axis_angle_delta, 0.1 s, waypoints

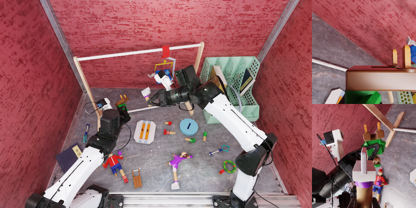R 323 82 361, 12 86 -49, 54 -47 -69, 15. L 361 221 260, 95 -10 -31, 13 -75 65, 24. Camera -119 73 890, 63 -1 -77, 0 -100 2

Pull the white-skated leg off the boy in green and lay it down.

right position: -5.2 -1.5 1.4; rotation: -0.87 0.47 -0.14 1.7; gripper: 0.0
left position: -1.5 2.8 0.3; rotation: 0.40 0.55 -0.73 2.5; gripper: 0.0
